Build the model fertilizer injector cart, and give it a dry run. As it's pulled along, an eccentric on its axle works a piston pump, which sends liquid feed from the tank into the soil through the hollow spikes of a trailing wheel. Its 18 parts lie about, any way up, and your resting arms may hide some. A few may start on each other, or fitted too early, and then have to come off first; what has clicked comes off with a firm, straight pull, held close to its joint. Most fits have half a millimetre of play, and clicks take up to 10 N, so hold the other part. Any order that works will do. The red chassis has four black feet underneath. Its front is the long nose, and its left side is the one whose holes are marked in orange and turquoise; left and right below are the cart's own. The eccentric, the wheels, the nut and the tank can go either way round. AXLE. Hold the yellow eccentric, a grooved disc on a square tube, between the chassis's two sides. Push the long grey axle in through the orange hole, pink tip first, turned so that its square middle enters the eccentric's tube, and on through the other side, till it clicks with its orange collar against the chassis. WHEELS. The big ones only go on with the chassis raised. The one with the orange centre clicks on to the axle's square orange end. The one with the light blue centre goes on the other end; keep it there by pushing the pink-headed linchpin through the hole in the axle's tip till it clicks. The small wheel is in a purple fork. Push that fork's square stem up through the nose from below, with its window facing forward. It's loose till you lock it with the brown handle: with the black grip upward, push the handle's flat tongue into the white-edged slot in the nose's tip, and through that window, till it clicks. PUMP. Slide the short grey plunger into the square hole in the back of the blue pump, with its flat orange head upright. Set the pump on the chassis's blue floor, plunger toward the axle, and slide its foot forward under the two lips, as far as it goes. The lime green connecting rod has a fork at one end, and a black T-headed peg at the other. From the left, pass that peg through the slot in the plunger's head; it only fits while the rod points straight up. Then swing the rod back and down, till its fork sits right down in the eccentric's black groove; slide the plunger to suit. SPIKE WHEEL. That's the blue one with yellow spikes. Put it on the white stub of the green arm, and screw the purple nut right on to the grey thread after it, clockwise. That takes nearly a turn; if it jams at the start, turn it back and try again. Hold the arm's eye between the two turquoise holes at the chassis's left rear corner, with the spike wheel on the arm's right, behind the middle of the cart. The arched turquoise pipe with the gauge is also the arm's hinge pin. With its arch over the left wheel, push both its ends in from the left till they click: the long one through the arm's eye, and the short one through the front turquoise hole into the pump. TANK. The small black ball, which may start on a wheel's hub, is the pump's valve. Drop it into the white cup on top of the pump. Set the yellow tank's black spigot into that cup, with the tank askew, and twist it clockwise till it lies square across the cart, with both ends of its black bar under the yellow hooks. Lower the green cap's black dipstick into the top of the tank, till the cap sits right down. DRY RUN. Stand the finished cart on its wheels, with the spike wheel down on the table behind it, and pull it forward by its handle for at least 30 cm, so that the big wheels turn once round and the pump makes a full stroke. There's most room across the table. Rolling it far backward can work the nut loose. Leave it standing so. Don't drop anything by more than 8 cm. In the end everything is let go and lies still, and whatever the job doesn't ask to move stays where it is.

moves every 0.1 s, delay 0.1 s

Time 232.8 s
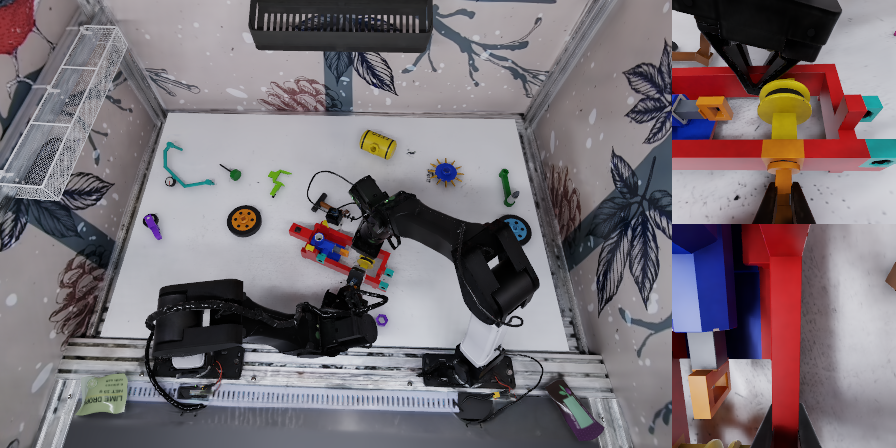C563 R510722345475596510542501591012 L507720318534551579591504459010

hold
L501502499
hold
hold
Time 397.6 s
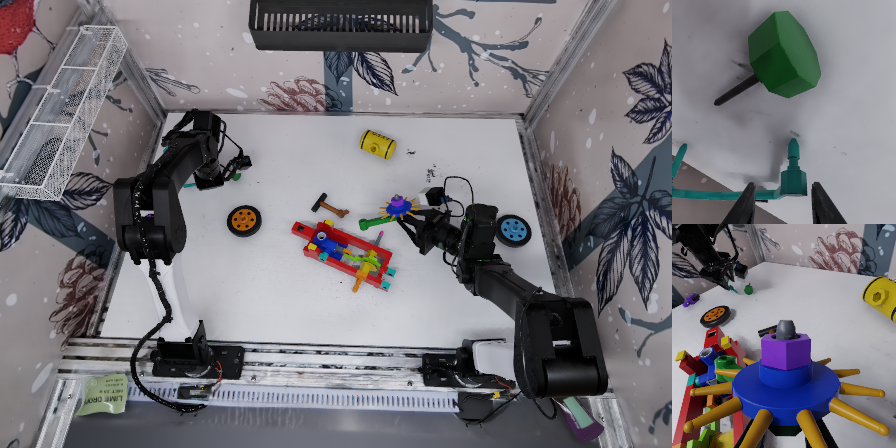C563 R533697353427531561568523570025 L405719394469591526529536411036

L501514498
L501514497
L500512497
L500508497
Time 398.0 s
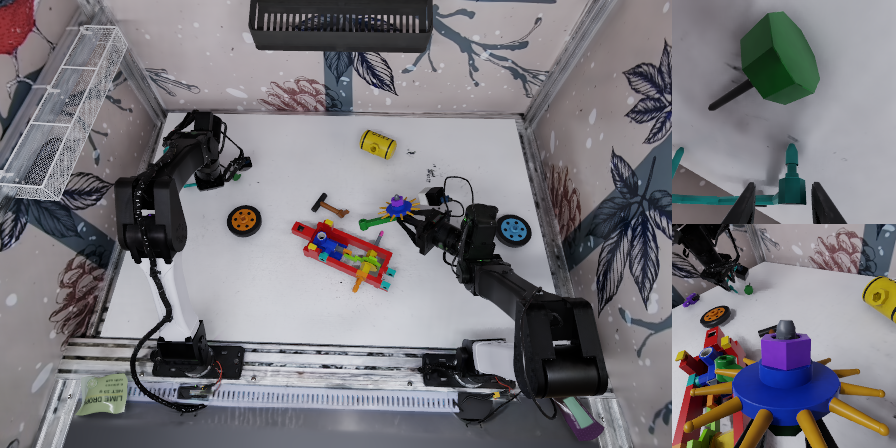C563 R533697353427531561568523570025 L405721394469592525529534411036

L500504498
L501502499
hold
hold
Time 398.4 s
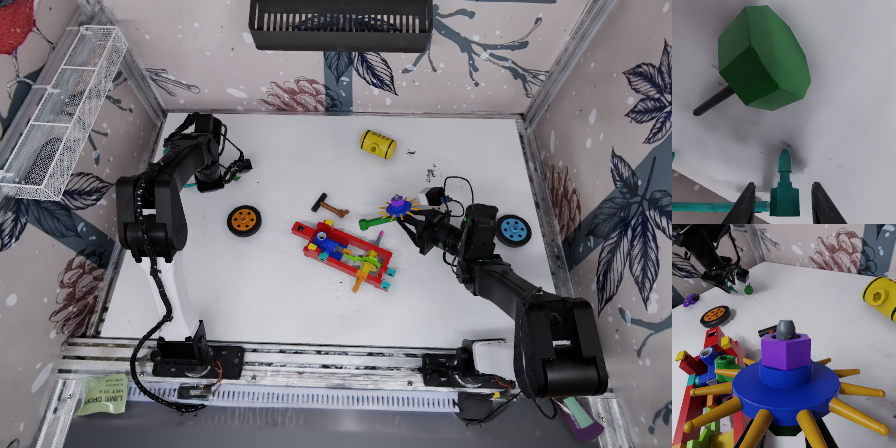C563 R533697353427531561568523570025 L405722393470592524529533410036

hold
L501500500500500500464
L501500500500500500464
L500500500500500500485
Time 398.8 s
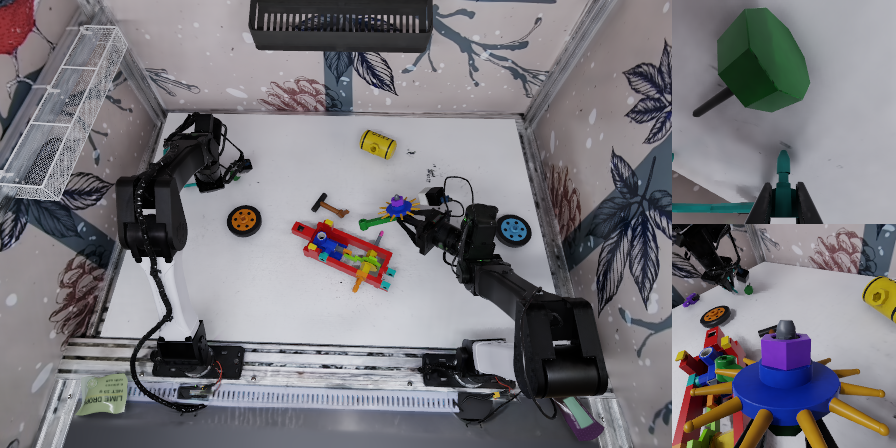C563 R533697353427531561568523570025 L405722393470592524529533410016

L500500500500500500485
L500500500500500500485
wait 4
L500494500
L500489500
L505478500
L509467501500501500490
L523456504501504500490
L534448506502507500490
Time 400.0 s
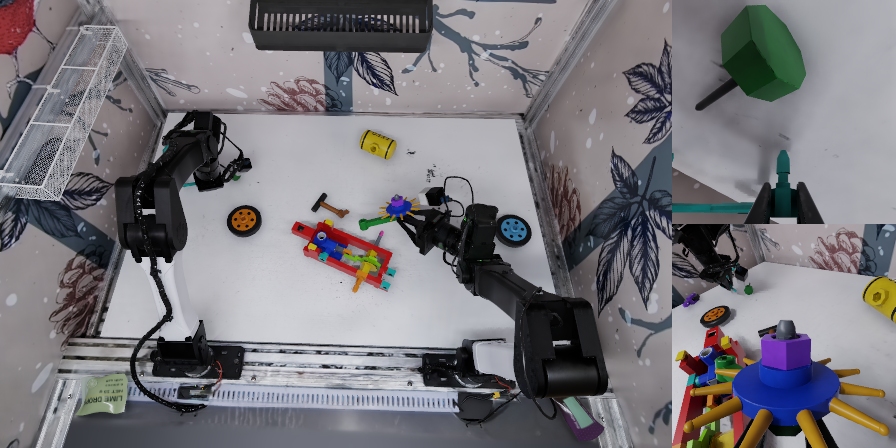C563 R533697353427531561568523570025 L406718393470593523528531409017

L547443504502510500490
L552439502502511500490
L549446498502510500490
L544455495501509500490
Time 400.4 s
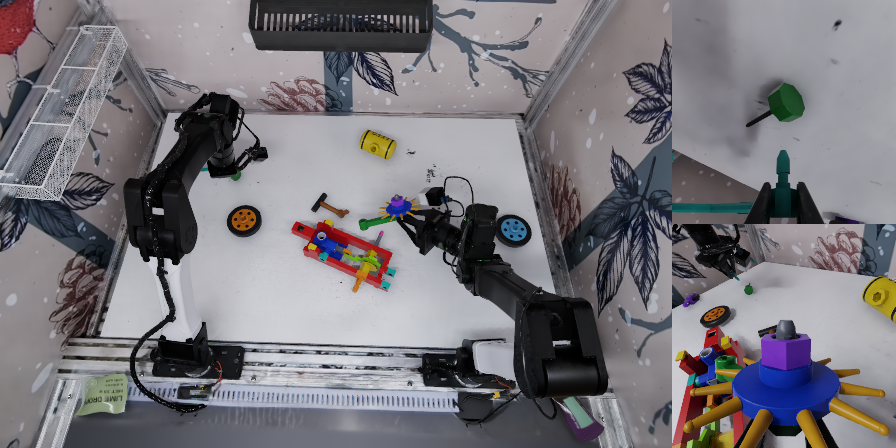C563 R533697353427531561568523570025 L422705396474592528516533407017

L535467492500507501490
L536475491500507501490
L539482492501507500490
L542487493501508500490
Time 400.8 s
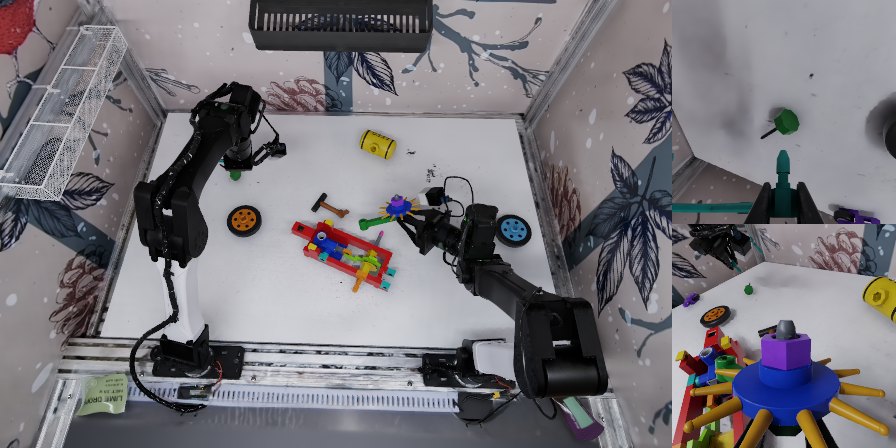C563 R533697353427531561568523570025 L435700394476593529507532405017

L544492494502508500490
L544497495503508500490
L532499497503505500490
L529507497502504500490
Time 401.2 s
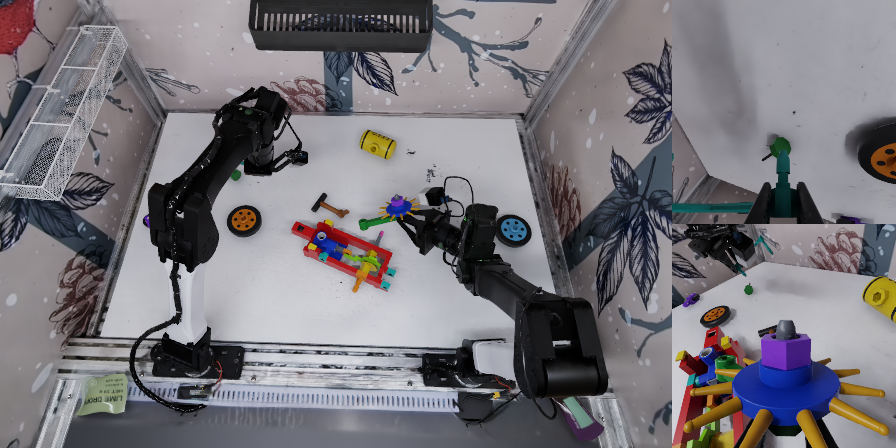C563 R533697353427531561568523570025 L449700391480593532496532405017

L527514496502504500490
L529521495502505500490
L532524495502505500490
L530519498504504499490
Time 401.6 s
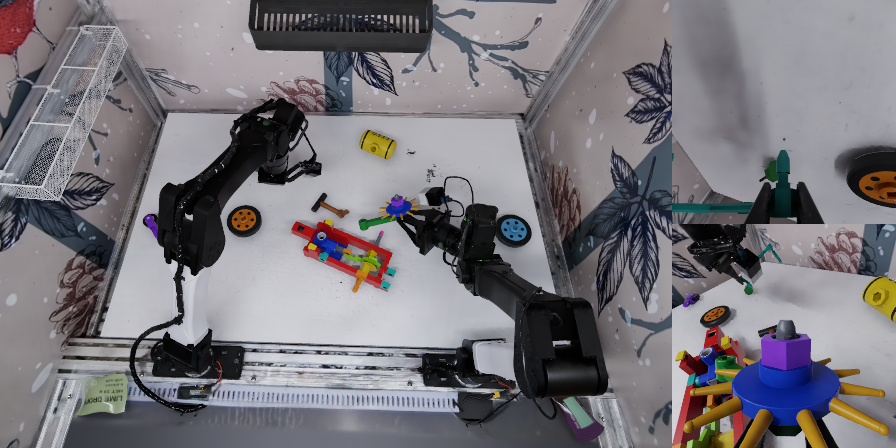C563 R533697353427531561568523570025 L456707387481593531490529405017

L525514501505503499490
L520511502504502499490
L519510502504502499490
L517509501504502499490
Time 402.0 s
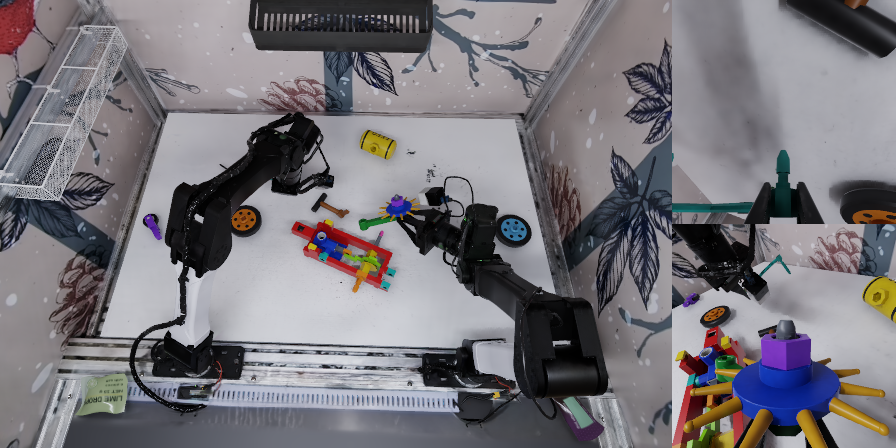C563 R533697353427531561568523570025 L463712386484593533486531406017

L515509499503502500490
L512507500
L511505502
L509505501
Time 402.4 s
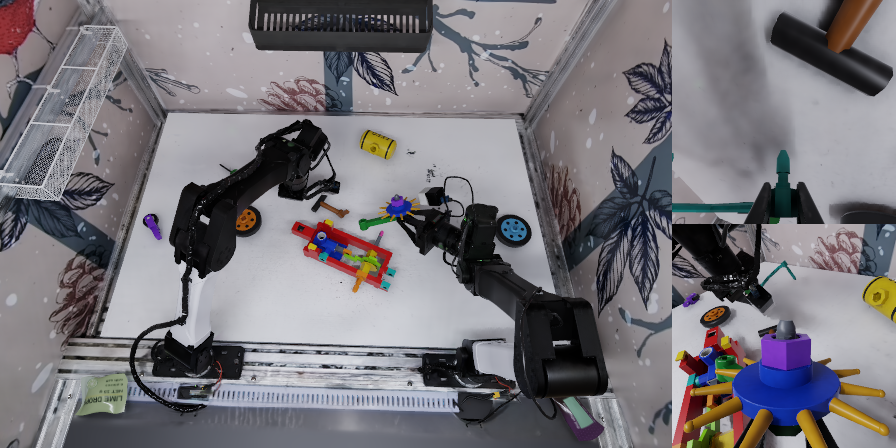C563 R533697353427531561568523570025 L466716385485593534483531407017

L509505500502500500490
L508505500
L507505500
L505505501
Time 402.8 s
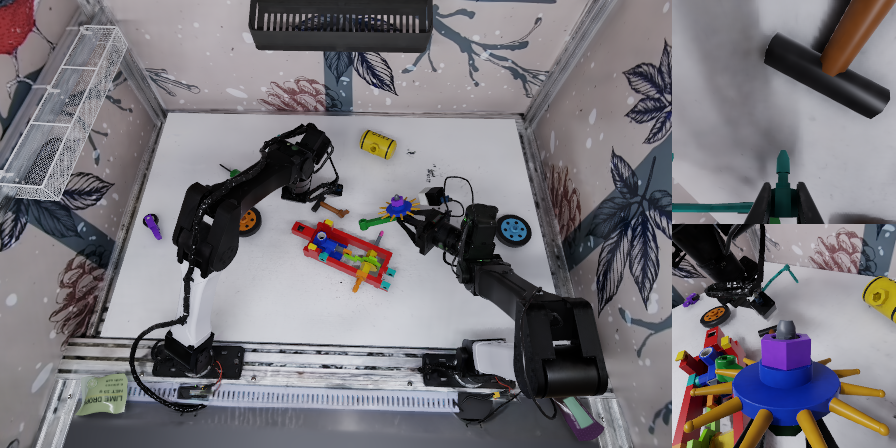C563 R533697353427531561568523570025 L468718385485593534482531407017

L504505501
L504504501
L504504501
L504504501
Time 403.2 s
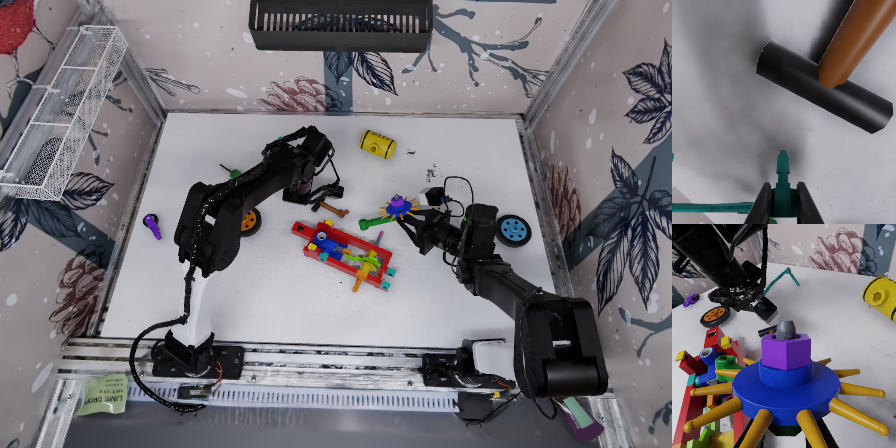C563 R533697353427531561568523570025 L468720384485593534482531407017

L504504501
L503503501
L503502501
L503502500
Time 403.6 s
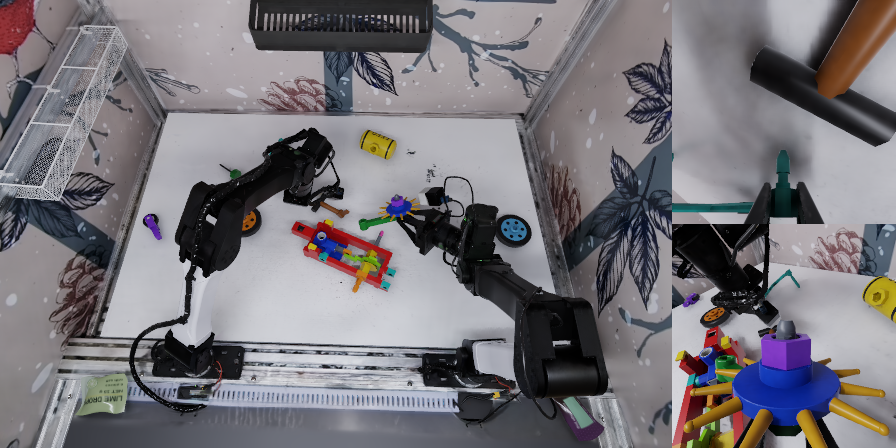C563 R533697353427531561568523570025 L468722385486593534483532407017

L503502500
L503502499
L502501499
L502501499
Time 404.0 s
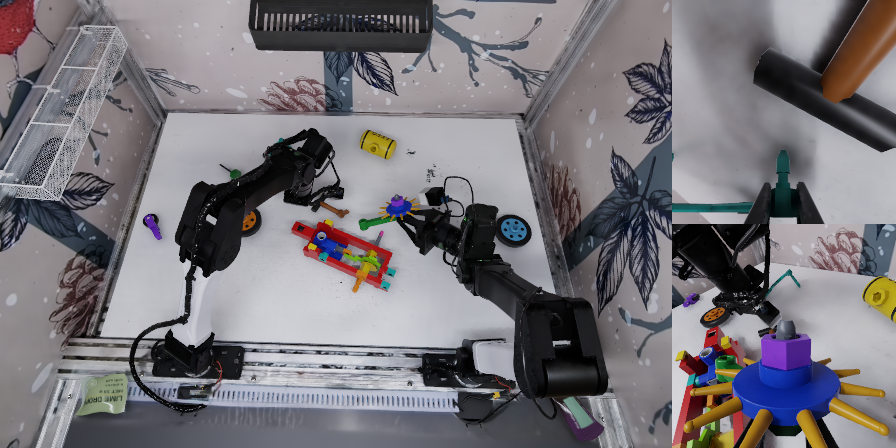C563 R533697353427531561568523570025 L469722385486592535483533407017

L502501498
L502501498
L502501499
L502500499
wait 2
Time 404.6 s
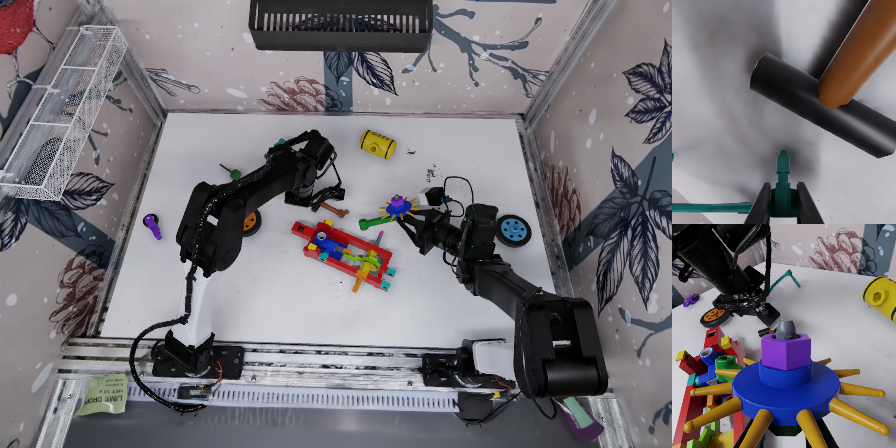C563 R533697353427531561568523570025 L469722385485592536483533407017

hold
L500500500500501500520
L500500500500501500520
L500500500500501500517
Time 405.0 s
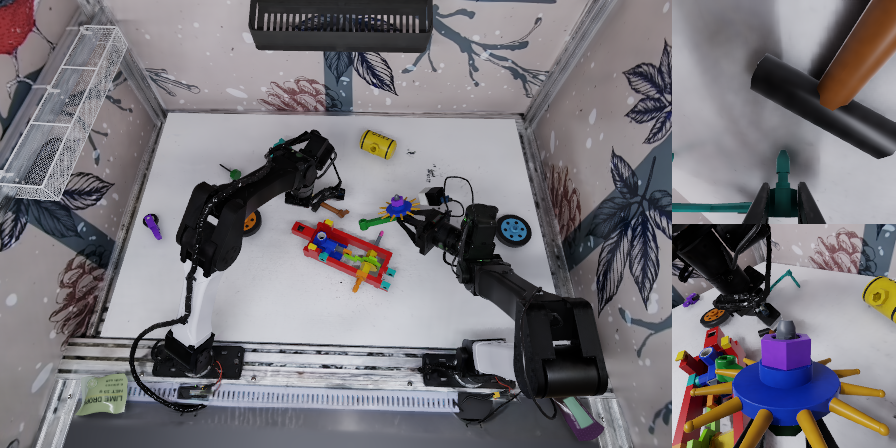C563 R533697353427531561568523570025 L469722385485592536483533407034

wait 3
L501497499
L501494498
L502492498
L502489497
L502483495
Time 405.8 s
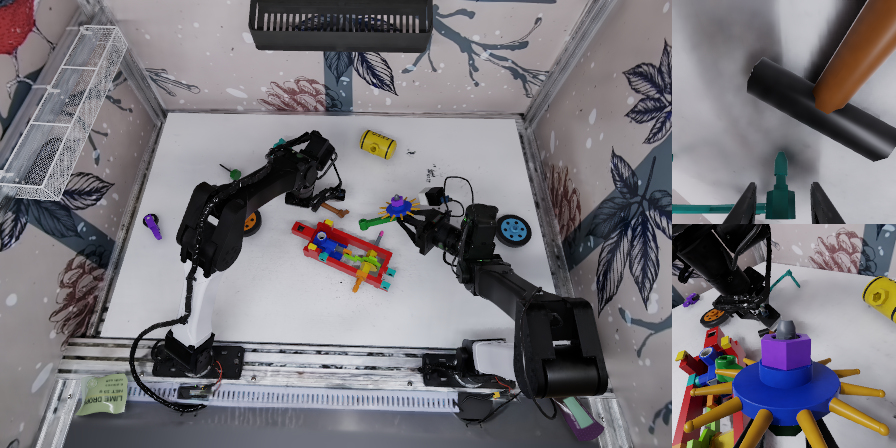C563 R533697353427531561568523570025 L469723384485592535483533407035

L502476493
L503469493501499499500
L504462493502498497500
L502457497503493494496
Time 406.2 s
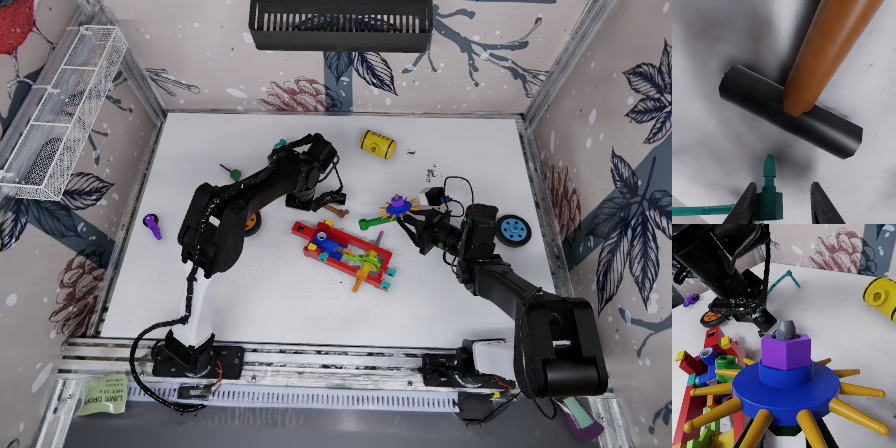C563 R533697353427531561568523570025 L470722381483593532481529406035

L500455499503490491500
L496460502501484488492
L493467503499480485494
L489472504498477483491
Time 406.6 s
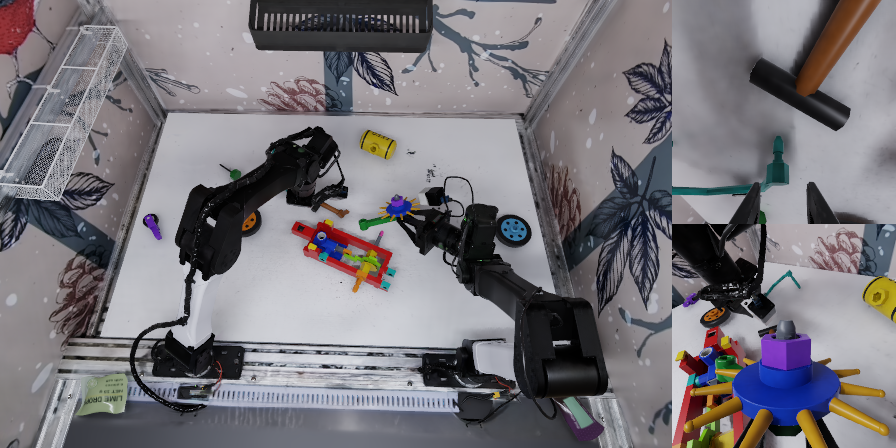C563 R533697353427531561568523570025 L471716381487594530493529405027

L486476505497475483494
L487479504496475482495
L491479504497475482500
L492482503496476482500
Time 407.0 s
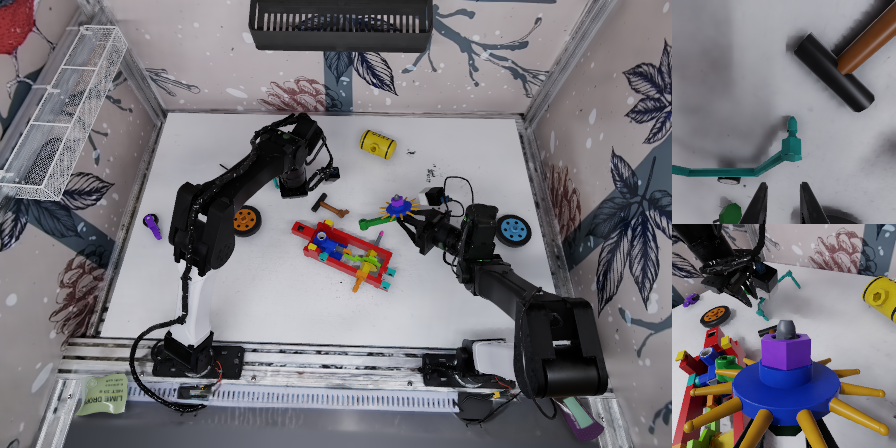C563 R533697353427531561568523570025 L466713383494597523519524405020

L492483503496476482500
L492483504496476482500
L492484505496475482500
L493485505496475482500
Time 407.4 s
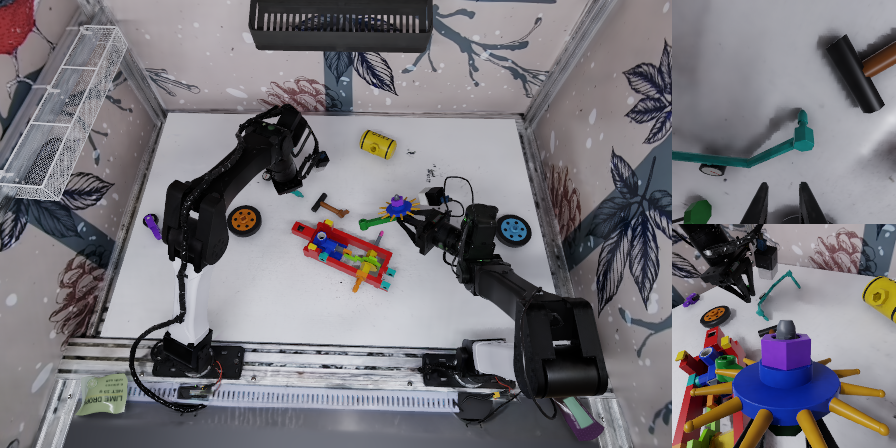C563 R533697353427531561568523570025 L463712383503598517543514411020

L493485506496476481500
L493486506496476481500
L493487507496476481500
L493488507496476482500
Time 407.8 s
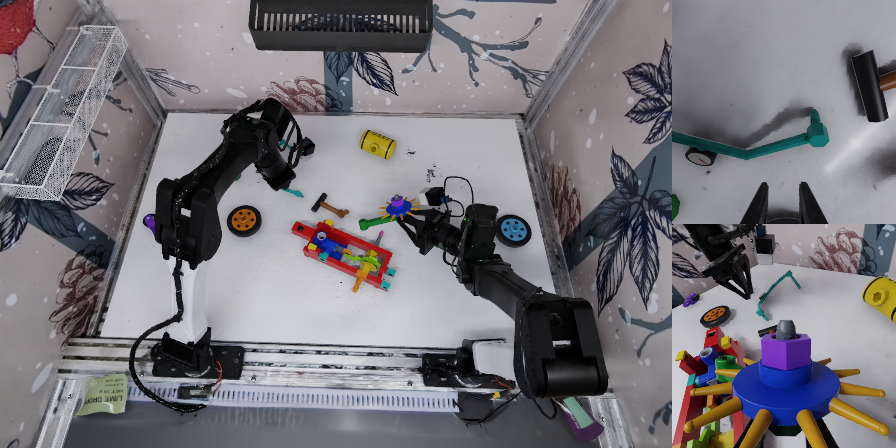C563 R533697353427531561568523570025 L460712385514598513564501423020

L494489507496476482500
L494491506497476482500
L493492506496476481500
L493491507497476481500
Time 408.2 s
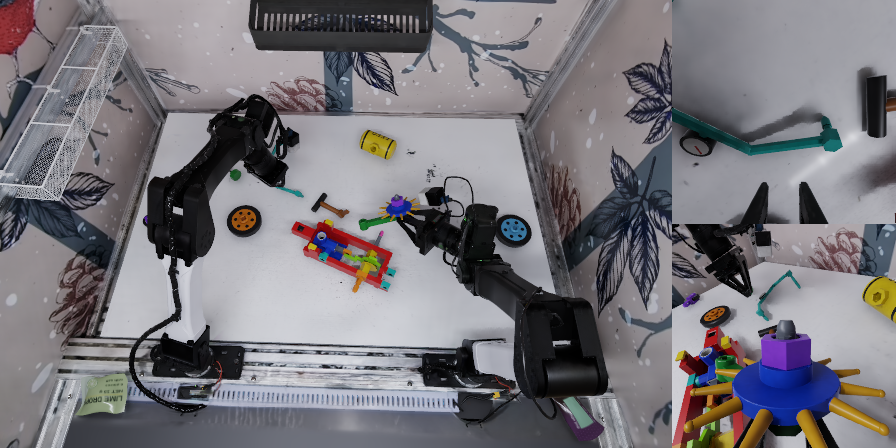C563 R533697353427531561568523570025 L457714386525596510579486441020

L494486511499476481500
L494486511500476481500
L494484511500476481500
L494481512501476481500
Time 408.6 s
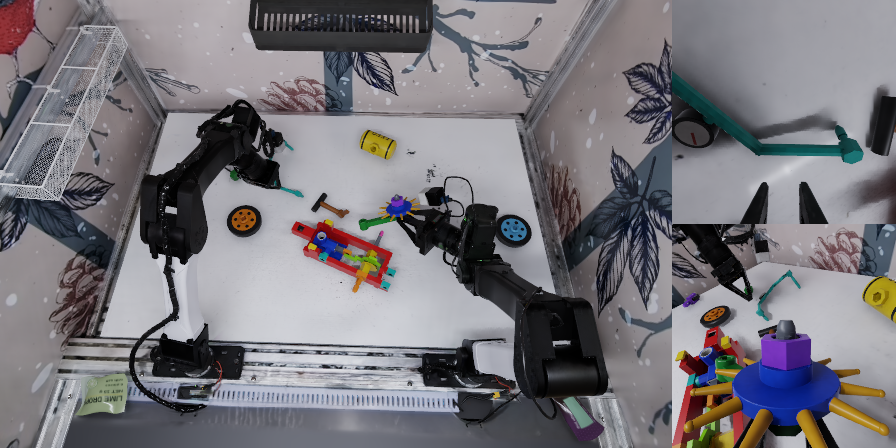C563 R533697353427531561568523570025 L454718386536593510588470463020

L494480515502476482500
L493480515502476482500
L493480515502476482500
L496478514503482486500
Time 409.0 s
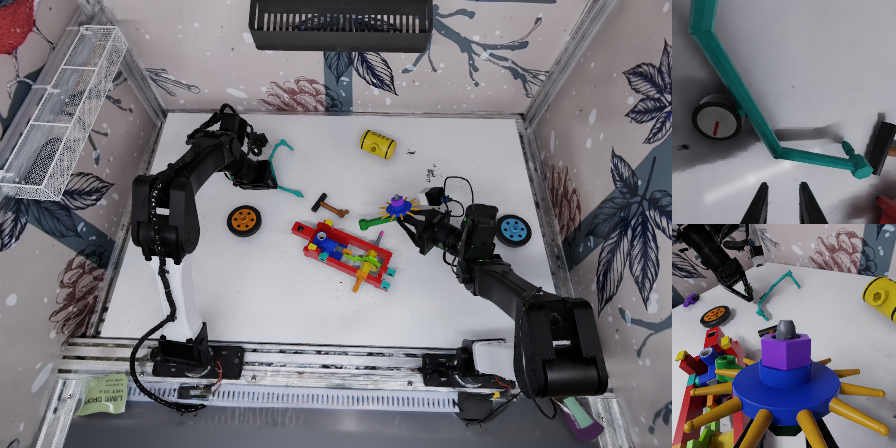C563 R533697353427531561568523570025 L451720388545588514589457486020

L496478514503484487500
L497477515504485487500
L495479512503485487500
L492480512503484488500
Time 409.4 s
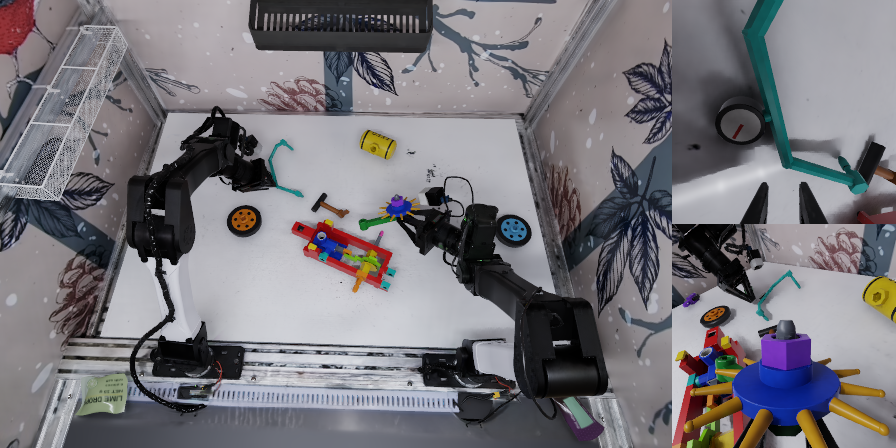C563 R533697353427531561568523570025 L450721389551584519585448502020

L492479513504484488500
L493478514504484488500
L495476513505488490500
L497475512506493493500
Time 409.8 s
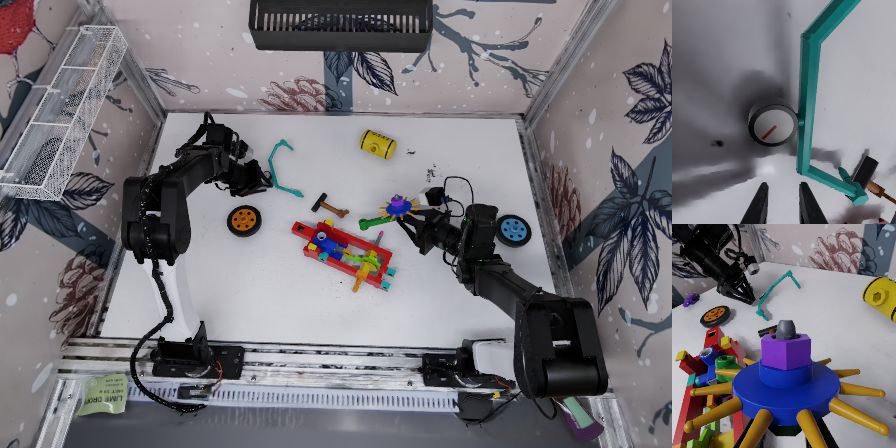C563 R533697353427531561568523570025 L448723390554581523580442517020

L498474511507496495500
L499474509507498496500
L498475508507499497500
L498476507506499498500
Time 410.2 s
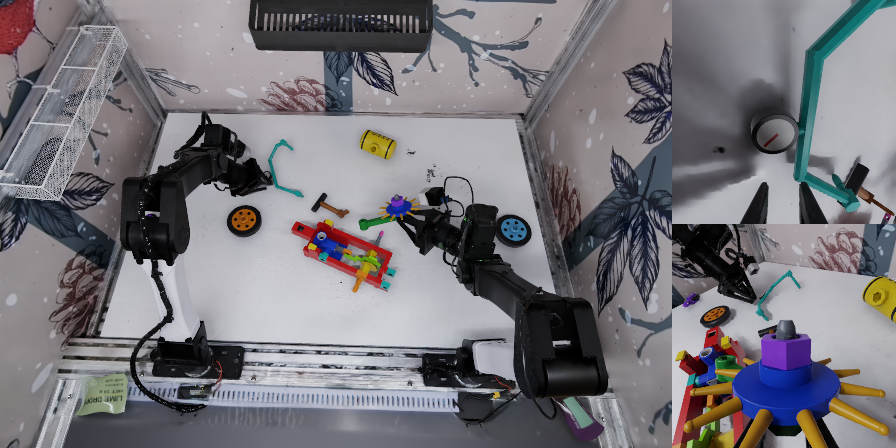C563 R533697353427531561568523570026 L448722391556579526578440518020

L498479506505499498500
L498487504504499499500
L499495502
hold
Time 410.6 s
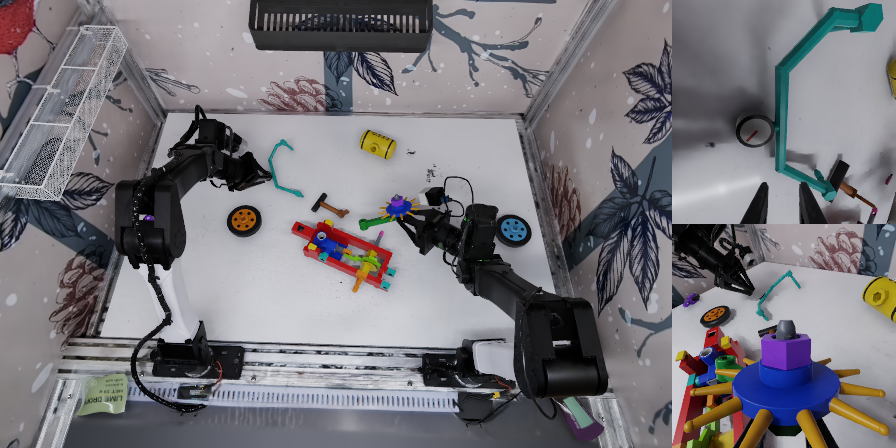C563 R533697353427531561568523570026 L448716393557576531576437515020

L500502499
L500503499
L500503499
L500502499
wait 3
L502505501499501500500
L504508502500502500500
L507513504
L509517505500503499500
L509521506499503499500
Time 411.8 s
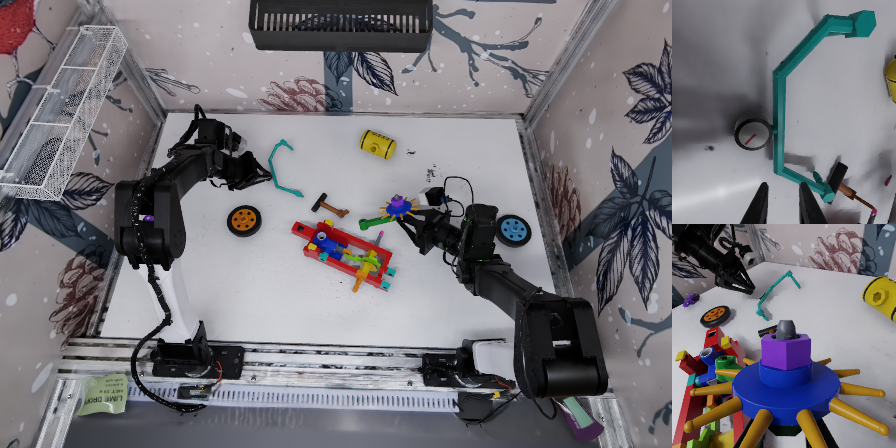C563 R533697353427531561568523570026 L448716394557576532576437514020

L508521504498503499500
L509518503498503500500
L511514504
L512513506
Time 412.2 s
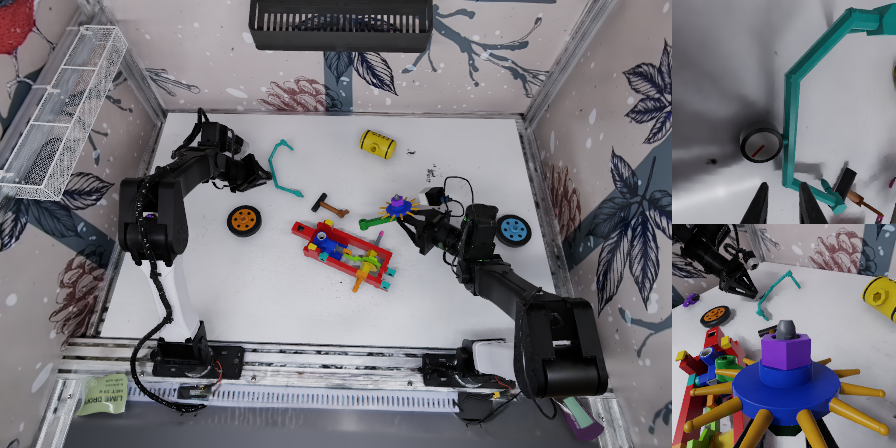C563 R533697353427531561568523570026 L449720394557576530576437515020

L511514506
L509514506
L508513507
L507510506
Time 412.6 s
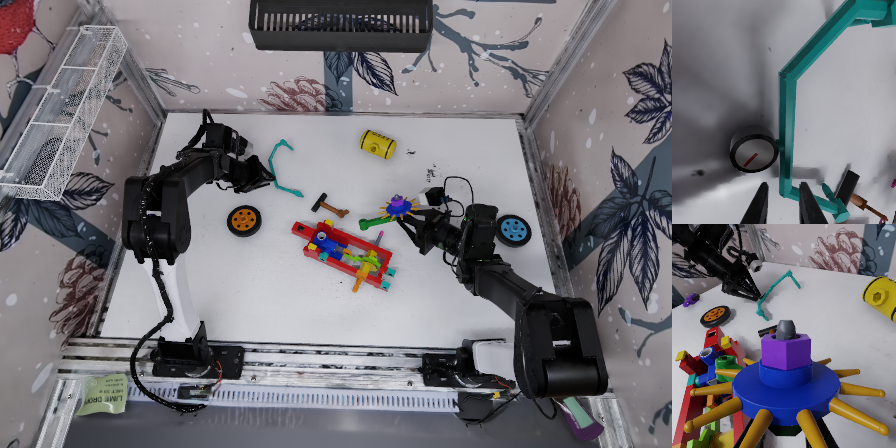C563 R533697353427531561568523570026 L450722394558576529576437514020

L506509506
L505508505
L505508505
L505508505
L505508505
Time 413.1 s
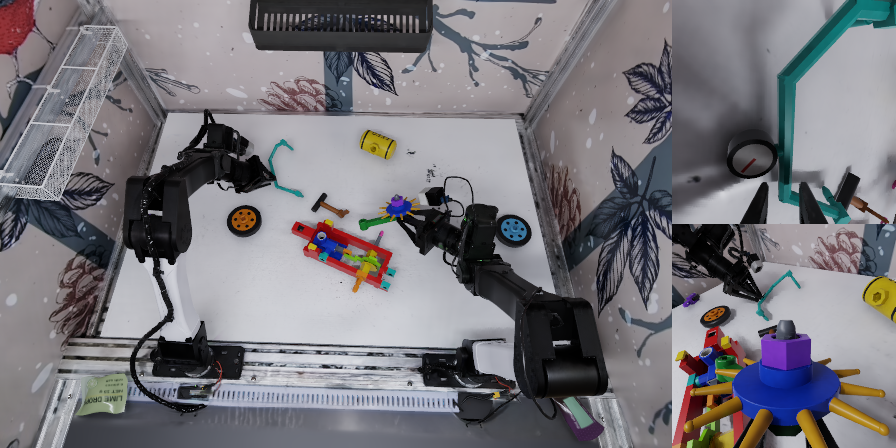C563 R533697353427531561568523570026 L451722395558576530576437514020

L504507503
L502504501
hold
hold
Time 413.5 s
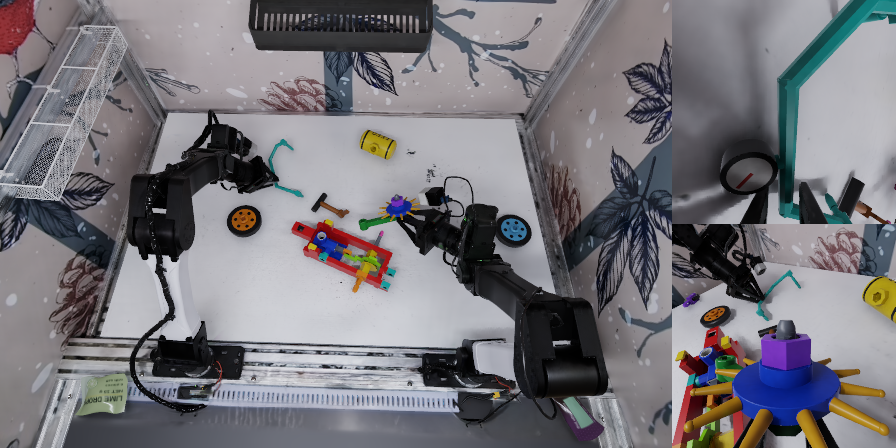C563 R533697353427531561568523570026 L452724395558576528576437513020

hold
hold
hold
hold
L499501500500499500481
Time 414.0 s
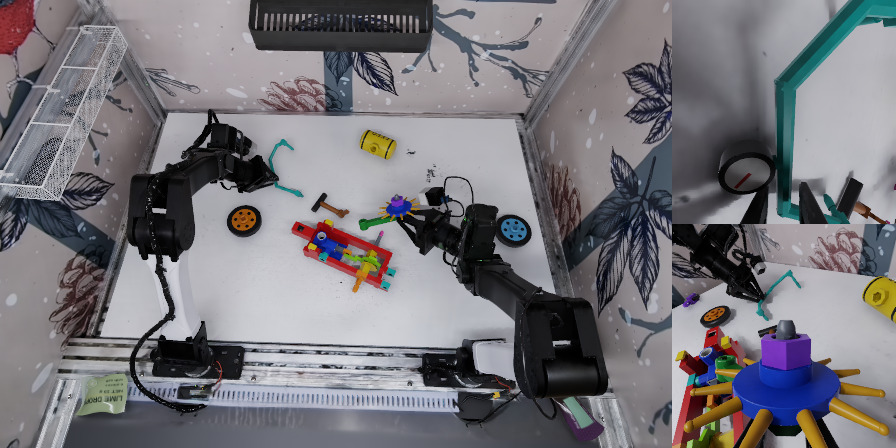C563 R533697353427531561568523570026 L452724396558576529576437513020

L499501500500500500481
L499501500500500500492
L500501499500500500493
L500501499500500500493
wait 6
L500501498
L500501498
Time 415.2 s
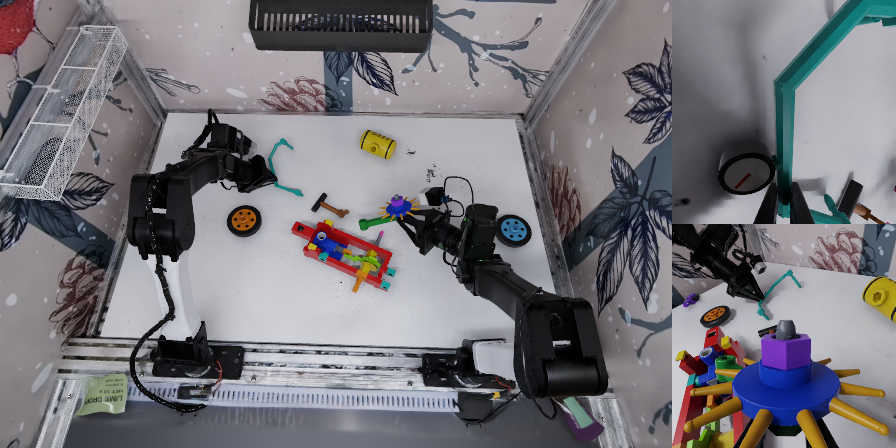C563 R533697353427531561568523570026 L452724396558576529576437513009

L500501498
L500501498
L500501498
L499501498
L499501498
R501498496497502500490 L500495498
R503496492494505499490 L500490498
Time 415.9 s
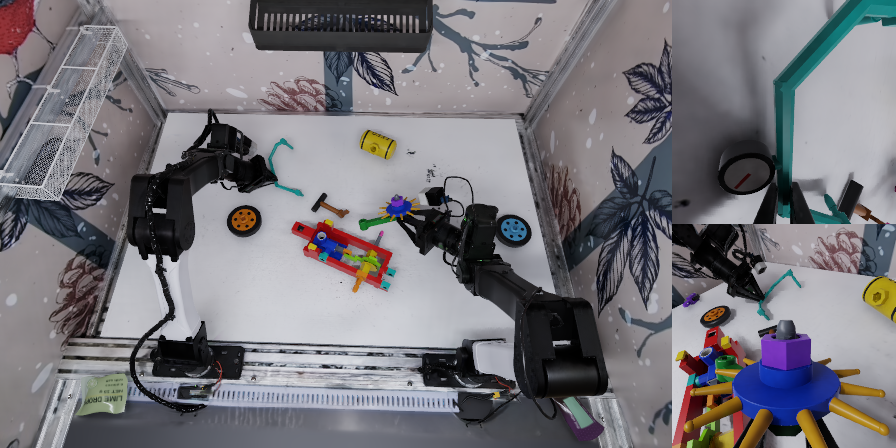C563 R533697353427531561568523570026 L452724396558576530576436513009

R506493486489509499490 L501477495500501501493
R508494481484513499490 L502465492502502503493
R509499479480515499490 L505452487505504506493
R510503479477516499490 L508441486510507508493
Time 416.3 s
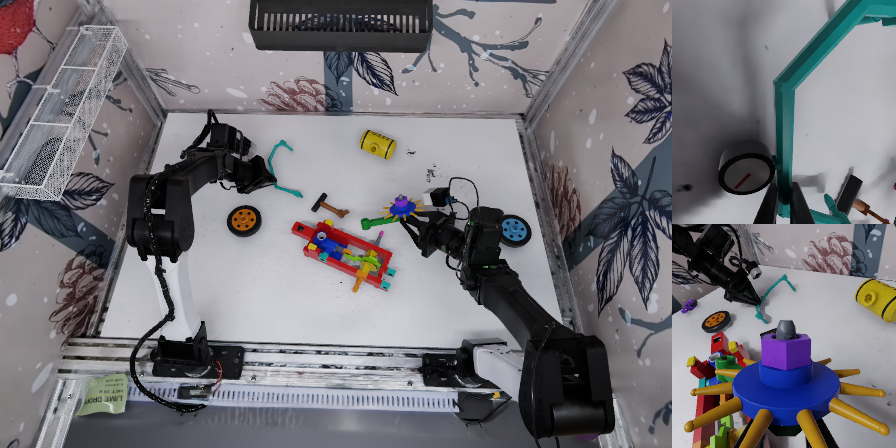C563 R535691348432534565573526563026 L452721394557578527578438514009

R511505483478515498490 L510441487512508509493
R511504484479515498490 L509444484513509510493
R511502483480515498490 L507450482512508511493
R511501482480515498490 L506452480512508511493
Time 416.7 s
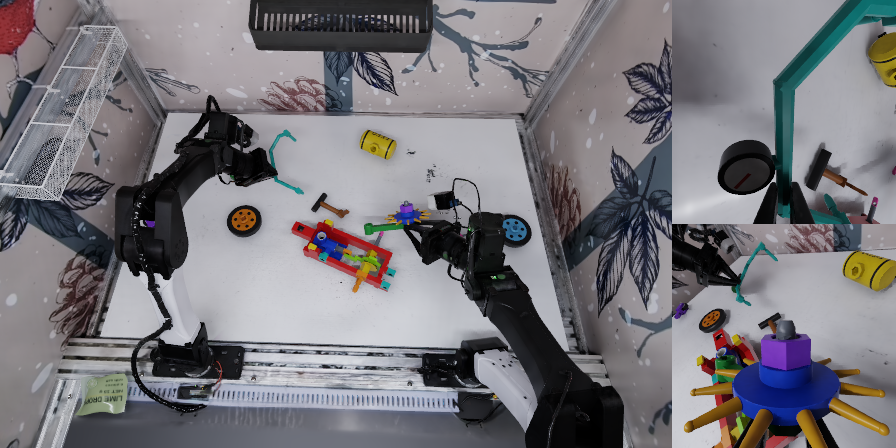C563 R536690342440545566580535548026 L455706389553579532583444502009

R512500480480516498490 L507450479513509512493
R514500479479517498490 L508448478515510513493
R512502481482515498490 L507456481513509512493
R514504479480517498490 L507460479514510513493
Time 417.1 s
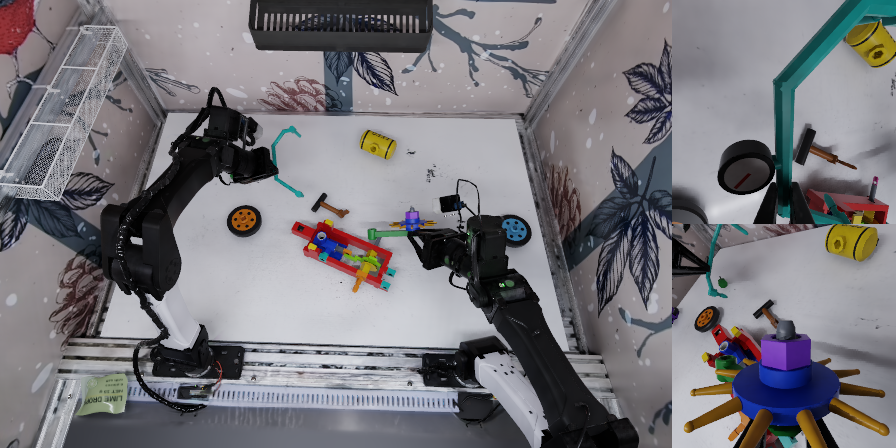C563 R538688336449556565585542532026 L458694383548580536588453488009

R515505476478518497490 L507464477516511515493
R516504473477520497490 L508466473518512516493
R517504471477522497490 L510464472519513517493
R519508470476523497490 L510466474521513517493
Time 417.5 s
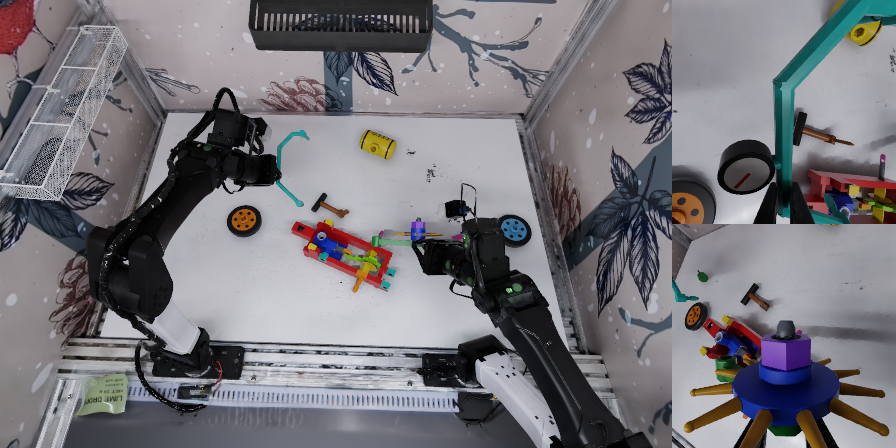C563 R540687329458568560588545511025 L462687373542581541590468472009

R521511469475523496490 L509469476521512518493
R522512469476523496490 L508475476521512518493
R521512468476523495490 L508476479523512517493
R519513469477522495490 L508477480524512516493
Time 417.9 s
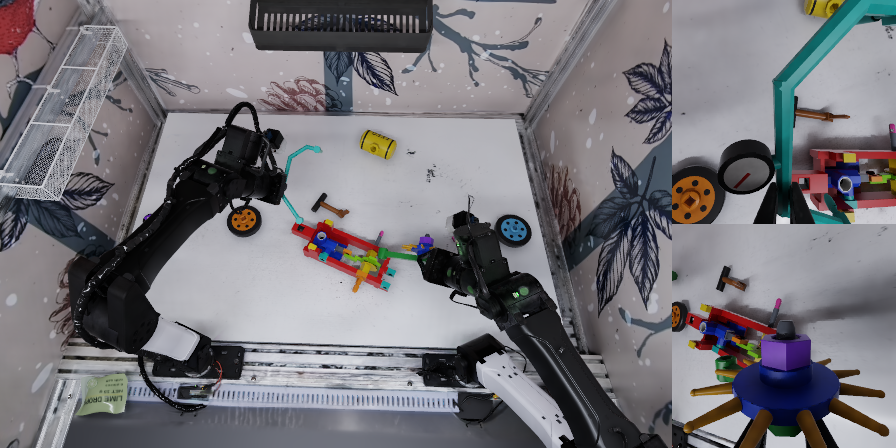C563 R542689320467580551588545485025 L466684362535581547588488455009

R519513470478522495490 L509477482524511516493
R516516478483518495490 L510476484525511515493
R512519485487514495490 L511476485525511515493
R507521492492510495490 L510477484525511515493
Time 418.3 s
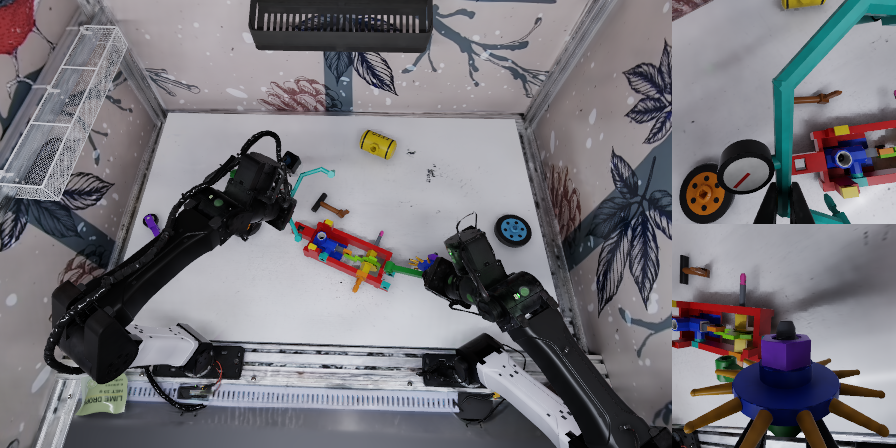C563 R544692313474587541584541465025 L470684352530577556580511441009

R505525496495506495490 L510477484525510514493
R505520498496504495490 L510477484526510514493
R505511501499504496490 L510477484525510513493
R504504503500503497490 L510476484525510513493
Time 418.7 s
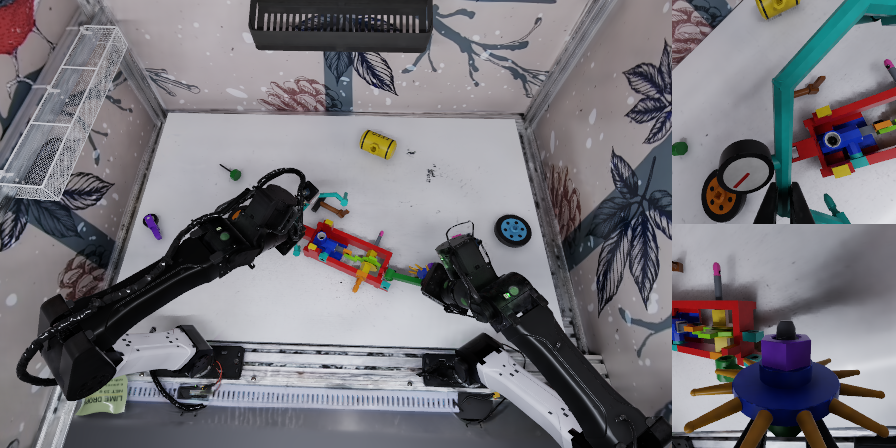C563 R544697311477590537583538460025 L474684342528571564566534433009

R505503502500502497490 L510475484525509512493
R506504501500502496490 L510476484525509512493
R506505500499502496490 L510478483525508512493
R505504500499502497490 L510481483524508512493
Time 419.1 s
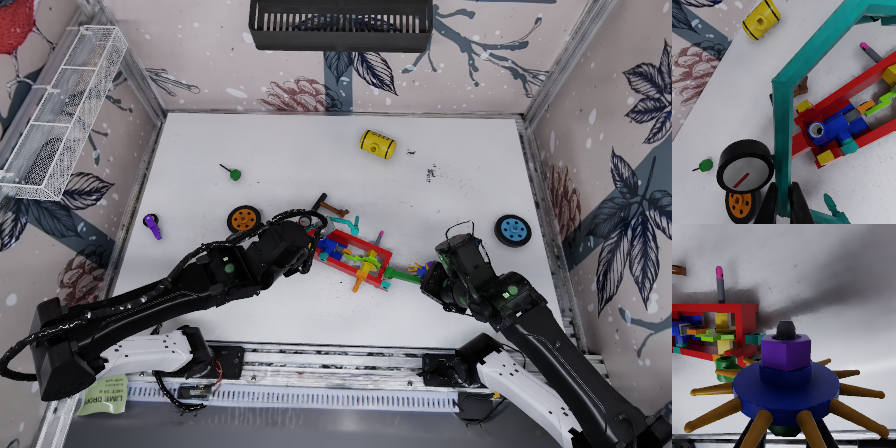C563 R544697312478589539583538460025 L478684333529563572548556433009

R504504499499501497490 L511483483524508511493
R503503499 L510485483524508510493
R502502499 L511487482523508509493
R501501498 L511490483522507509493
